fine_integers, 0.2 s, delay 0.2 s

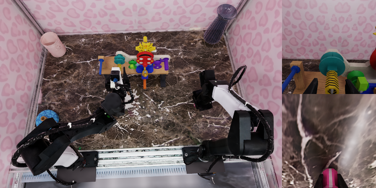R 248 -309 21, 1 0 -100, -97 -22 -1, 21. L 359 78 227, 100 -3 1, -3 -100 -1, 40. Camera 5 -2 879, 34 -1 -94, -4 -100 0
24787,-30949,2074,-24513,19513,-73,2114,35916,7828,22650,21962,-392,22265,3989

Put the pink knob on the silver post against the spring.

24792,-30941,2080,-24516,19510,-71,754,35887,7781,22748,21895,-455,22361,4032
